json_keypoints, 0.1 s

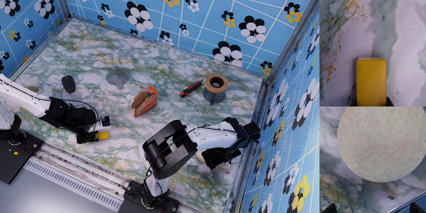R 220 -478 76, 4 5 -100, 78 -63 0, 76. L 139 13 17, 24 -32 -92, -80 -60 0, 29. Camera -190 -422 1011, 49 21 -85, 40 -92 0
{"right": {"points": [216.1, -483.7, 196.0, 182.8, -447.5, 76.5, 257.9, -507.8, 76.1]}, "left": {"points": [110.4, 52.0, 126.6, 119.6, -1.5, 16.8, 158.9, 27.7, 16.8]}}

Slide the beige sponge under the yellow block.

{"right": {"points": [229.1, -490.0, 187.5, 191.7, -457.4, 67.9, 273.7, -509.7, 67.5]}, "left": {"points": [110.5, 55.9, 153.0, 123.5, 1.6, 44.6, 157.7, 27.0, 44.4]}}
